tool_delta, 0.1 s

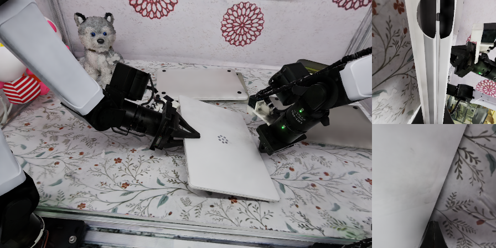R 214 410 394, -17 94 31, 89 2 45, 0. L 29 361 376, 92 39 -1, 39 -92 4, 15. Camera 431, 2 65 76, 100 -4 0

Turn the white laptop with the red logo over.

R502521466496502501500 L511526497504505501485
